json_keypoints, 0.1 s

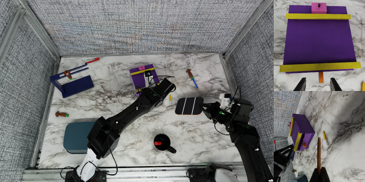R 314 -277 152, 67 47 -58, -35 -49 -80, 4. L 431 -23 121, 67 10 -74, 21 -98 6, 35. Camera 32 49 914, 44 -1 -90, -2 -100 0
{"right": {"points": [234.3, -333.2, 221.5, 318.5, -271.1, 161.5, 310.2, -282.9, 142.5]}, "left": {"points": [351.1, -34.2, 209.4, 437.0, -49.5, 122.5, 425.7, 4.2, 119.2]}}

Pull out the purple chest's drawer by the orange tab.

{"right": {"points": [234.2, -333.2, 221.8, 317.7, -272.0, 160.3, 310.8, -281.9, 144.4]}, "left": {"points": [337.8, -49.7, 199.6, 413.8, -59.5, 103.2, 400.0, -5.7, 102.8]}}
